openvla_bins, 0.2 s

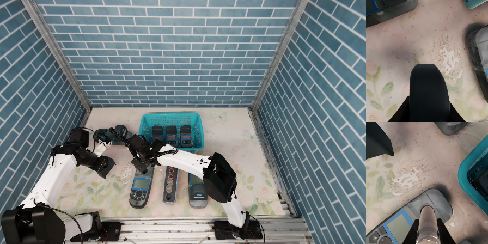R -200 189 835, -40 33 85, 63 -58 52, 23. L -373 193 824, 13 37 92, 91 32 -25, 41. Camera 890, 1 -64 -76

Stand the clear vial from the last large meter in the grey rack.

135 120 109 129 134 132 33 128 128 128 128 128 128 81
